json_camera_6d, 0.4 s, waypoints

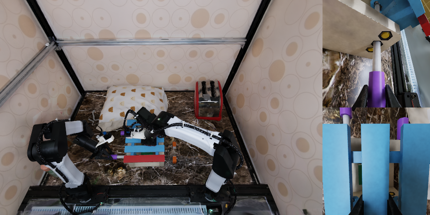R -83 163 763, -35 45 82, -2 -88 47, 32. L -268 259 798, 81 55 21, 3 33 -95, 24. Camera 866, 0 -64 -76
{"right": {"position": [-0.083, 0.163, 0.763], "rotation": [-0.935, -0.148, -0.322, -0.022, -0.883, 0.470], "gripper": 0.032}, "left": {"position": [-0.268, 0.259, 0.798], "rotation": [0.590, -0.769, -0.247, 0.028, 0.326, -0.945], "gripper": 0.024}}

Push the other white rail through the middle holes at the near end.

{"right": {"position": [-0.083, 0.163, 0.763], "rotation": [-0.935, -0.148, -0.322, -0.022, -0.883, 0.470], "gripper": 0.022}, "left": {"position": [-0.258, 0.261, 0.796], "rotation": [0.598, -0.765, -0.238, 0.027, 0.317, -0.948], "gripper": 0.022}}
